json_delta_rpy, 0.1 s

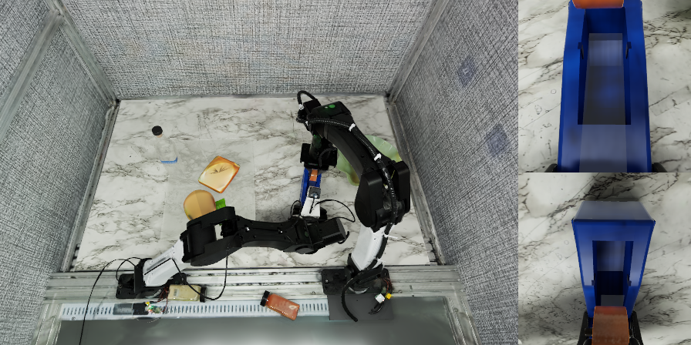R 308 -195 138, -8 1 -100, -20 -98 0, 18. L 228 -180 44, 82 -15 -55, -19 -98 -1, 53. Camera -167 -19 965, 50 0 -87, -2 -100 -1

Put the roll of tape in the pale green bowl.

{"right": {"grip": 0.12}, "left": {"grip": 0.50}}
